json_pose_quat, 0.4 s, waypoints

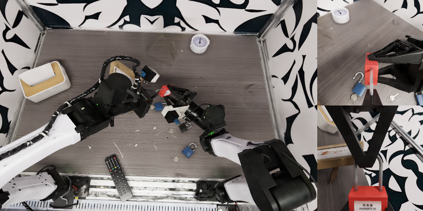R 332 -81 180, 62 79 2, 46 -38 81, 38. L 307 -32 214, 49 -67 -56, -74 -66 14, 3. Camera 66 -47 777, 34 0 -94, 3 -100 1
{"right": {"position": [0.332, -0.081, 0.180], "rotation": [0.011, 0.424, 0.558, 0.714], "gripper": 0.038}, "left": {"position": [0.307, -0.032, 0.214], "rotation": [0.247, 0.818, -0.331, 0.399], "gripper": 0.003}}

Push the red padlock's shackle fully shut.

{"right": {"position": [0.334, -0.083, 0.181], "rotation": [0.016, 0.418, 0.561, 0.714], "gripper": 0.000}, "left": {"position": [0.307, -0.034, 0.214], "rotation": [0.261, 0.822, -0.320, 0.392], "gripper": 0.000}}
